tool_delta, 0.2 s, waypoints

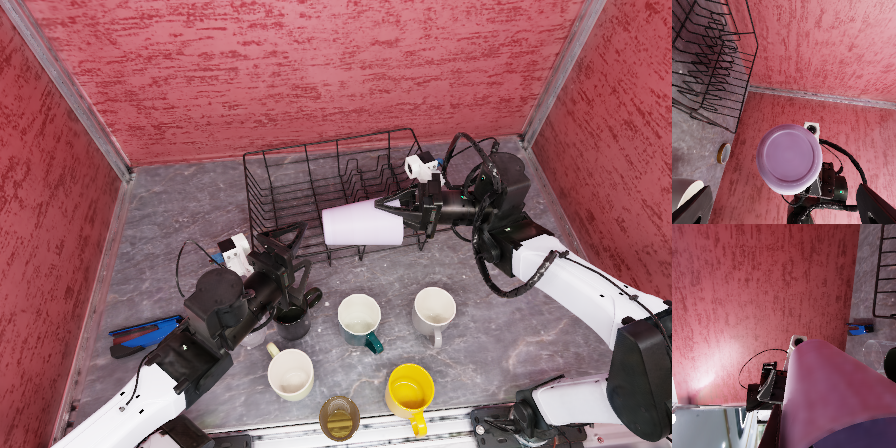R 68 537 403, -100 3 7, 4 100 0, 6. L -66 573 345, 57 13 81, -1 -99 16, 94. Camera 854, -2 83 56, 100 2 0

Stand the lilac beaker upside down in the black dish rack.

R502499500500500500494 L499502502499501500500
